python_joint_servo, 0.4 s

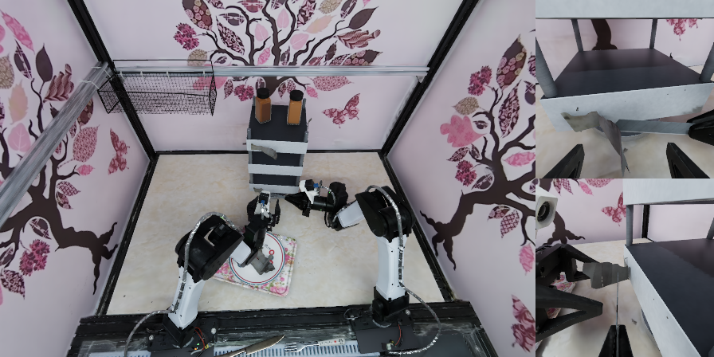R joints 13 124 50 67 -58 -5, 407 -63 92, 31 95 -8, 95 -31 -2, 2. L joints -45 119 43 68 -26 -5, 402 22 90, 94 -30 -13, -31 -95 -1, 74. Camera -112 80 870, 62 -7 -78, -9 -100 2
right.servo_j([0.228, 2.171, 0.867, 1.170, -1.019, -0.083])
right.gripper.move(0.002)
left.servo_j([-0.789, 2.082, 0.742, 1.183, -0.453, -0.084])
left.gripper.move(0.074)

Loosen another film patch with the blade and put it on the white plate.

right.gripper.move(0.000)
left.servo_j([-0.727, 2.047, 0.708, 1.197, -0.388, -0.079])
left.gripper.move(0.000)
